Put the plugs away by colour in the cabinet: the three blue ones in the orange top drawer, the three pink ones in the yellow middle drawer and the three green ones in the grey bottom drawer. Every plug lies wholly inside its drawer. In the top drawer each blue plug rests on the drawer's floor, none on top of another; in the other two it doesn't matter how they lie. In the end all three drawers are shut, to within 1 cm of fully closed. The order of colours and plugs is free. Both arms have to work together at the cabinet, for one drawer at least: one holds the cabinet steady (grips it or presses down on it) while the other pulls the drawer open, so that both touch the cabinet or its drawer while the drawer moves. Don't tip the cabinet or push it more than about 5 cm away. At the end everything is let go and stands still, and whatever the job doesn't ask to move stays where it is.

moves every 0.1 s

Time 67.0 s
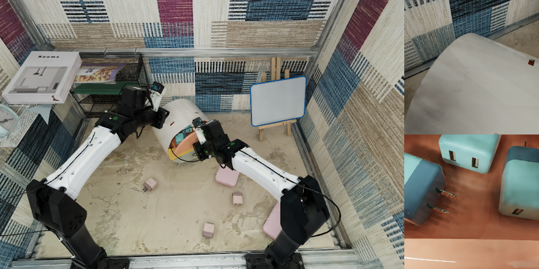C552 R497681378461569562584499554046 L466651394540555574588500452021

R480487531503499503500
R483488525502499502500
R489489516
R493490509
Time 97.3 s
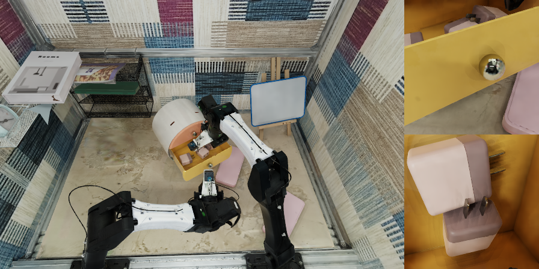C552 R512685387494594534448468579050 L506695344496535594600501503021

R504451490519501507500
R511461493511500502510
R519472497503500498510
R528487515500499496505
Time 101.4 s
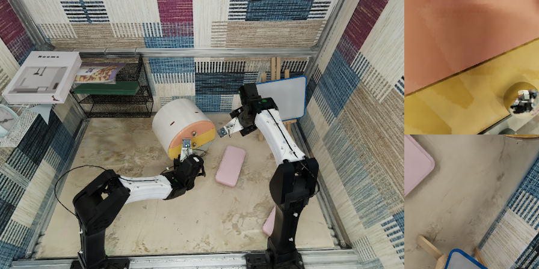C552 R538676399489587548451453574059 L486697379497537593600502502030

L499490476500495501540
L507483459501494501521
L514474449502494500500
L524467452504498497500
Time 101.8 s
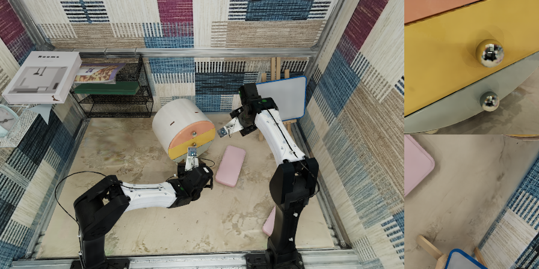C552 R538676399489587548451453574059 L492697366496538592600506502060

L525465463504500495500
L508472482504498495500
L495480494503496497500
L490484499502496498500
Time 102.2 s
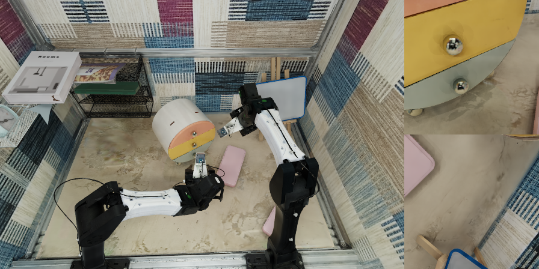C552 R538676399489587548451453574059 L499693359499537593600504500060

L491484500502497498500
L493484500503497497500
L494483500503497497500
L494485500503498497500
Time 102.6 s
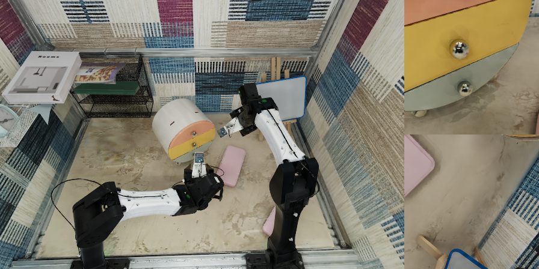C552 R538676399489587548451453574059 L498691359498536593600503501060

L496490500
L498497500
L499503500
L500505500
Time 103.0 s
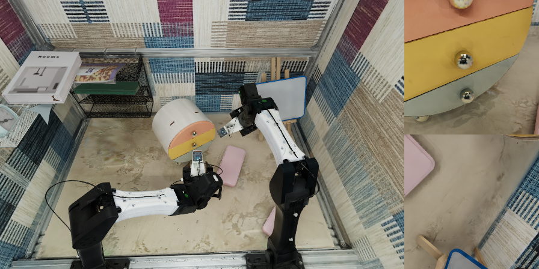C552 R538676399489587548451453574059 L497687359498534594600500502060

L500505500
L500505500
L500505500
L500505500
L500504500
L500504500
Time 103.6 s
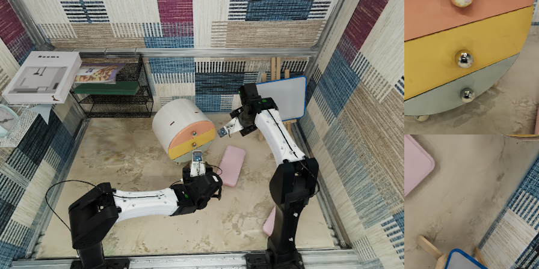C552 R538676399489587548451453574059 L497688359498534594600500502060

L500503500
L500503500
L501503500
L501503500
L501502500
L501502500
L500502500
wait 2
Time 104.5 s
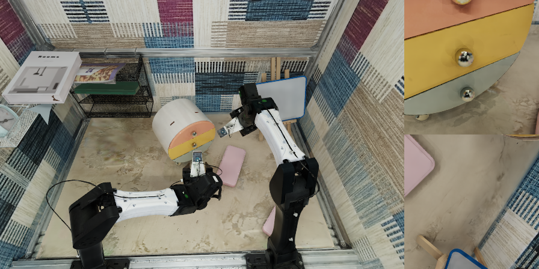C552 R538676399489587548451453574059 L497688359497534594600501502060

hold
hold
hold
hold
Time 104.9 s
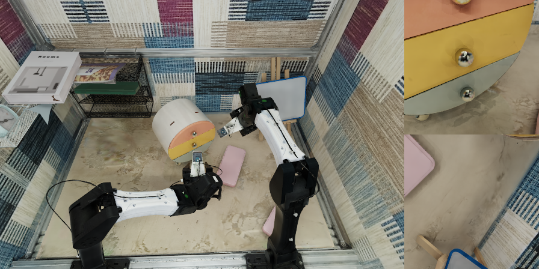C552 R538676399489587548451453574059 L497688359497534594600501502060

hold
hold
hold
hold
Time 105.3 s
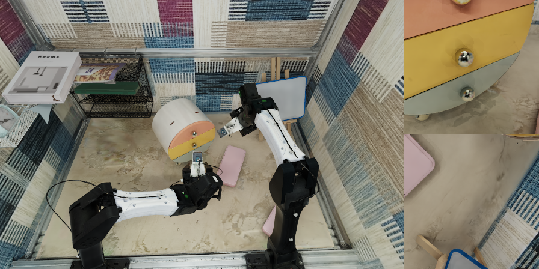C552 R538676399489587548451453574059 L497688359497534594600501502060

hold
hold
hold
hold
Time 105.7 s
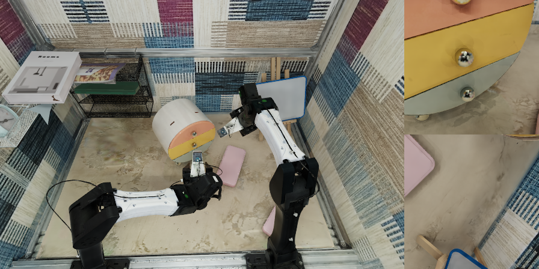C552 R538676399489587548451453574059 L497688359497534594600501502060

done
